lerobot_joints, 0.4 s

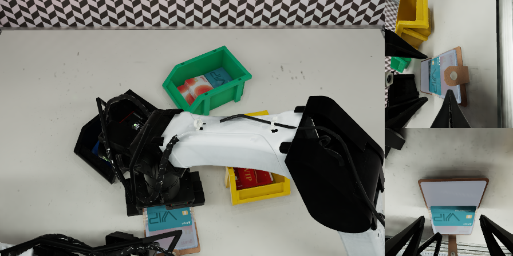R joints 64 119 89 -58 2 55, 177 50 36, 4 1 -100, 15 -99 0, 93. L joints -91 67 11 4 -37 21, 100 74 21, 59 -49 -64, -75 -5 -66, 0. Camera -122 -3 715, 58 0 -81, 0 -100 0
{"right_j1.pos": 63.6, "right_j2.pos": 118.6, "right_j3.pos": 89.4, "right_j4.pos": -58.4, "right_j5.pos": 1.8, "right_j6.pos": 55.5, "right_grip.pos": 99, "left_j1.pos": -90.9, "left_j2.pos": 67.3, "left_j3.pos": 10.6, "left_j4.pos": 4.4, "left_j5.pos": -36.8, "left_j6.pos": 21.5, "left_grip.pos": 0}

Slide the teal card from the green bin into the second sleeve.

{"right_j1.pos": 63.6, "right_j2.pos": 118.4, "right_j3.pos": 88.7, "right_j4.pos": -58.2, "right_j5.pos": 1.7, "right_j6.pos": 55.5, "right_grip.pos": 100, "left_j1.pos": -90.8, "left_j2.pos": 67.3, "left_j3.pos": 10.0, "left_j4.pos": 4.1, "left_j5.pos": -36.0, "left_j6.pos": 21.5, "left_grip.pos": 0}
